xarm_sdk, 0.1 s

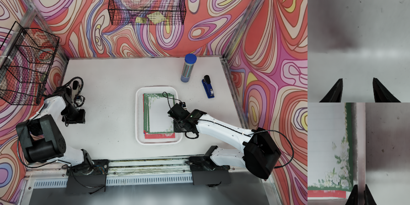R 185 -175 67, 30 -1 -95, 0 -100 1, 10. L 231 373 58, 0 1 -100, 0 -100 -1, 43. Camera -128 -10 900, 49 -3 -87, -3 -100 1
right.set_servo_cartesian([184.7, -175.4, 67.0, 179.3, -17.4, 0.4])
right.set_gripper_position(92)
left.set_servo_cartesian([231.3, 373.0, 58.1, -179.4, -0.2, 0.1])
left.set_gripper_position(398)

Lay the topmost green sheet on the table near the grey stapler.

right.set_servo_cartesian([184.2, -175.6, 67.0, 179.2, -17.7, 0.5])
right.set_gripper_position(462)
left.set_servo_cartesian([230.8, 368.6, 65.9, -179.9, 0.4, 0.1])
left.set_gripper_position(770)
